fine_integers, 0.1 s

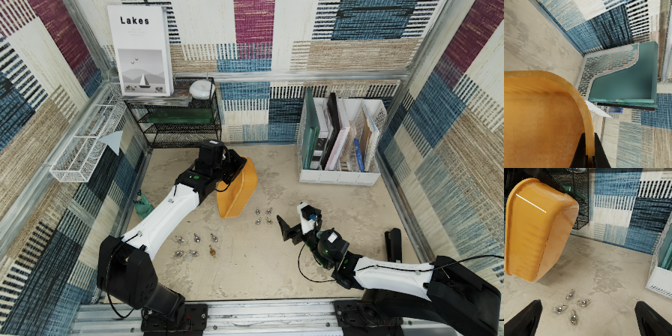R 269 -78 178, 88 47 -10, 47 -88 2, 89. L 422 81 267, 70 -53 -48, 18 -52 83, 5. Camera -106 52 891, 62 0 -78, -2 -100 -1
26853,-7778,17842,-20505,-5303,-18709,8917,42152,8098,26686,20656,6450,7396,482

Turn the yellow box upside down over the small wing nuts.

27735,-3123,19679,-19357,-5501,-18899,8920,41493,6947,30456,17037,7397,7626,0
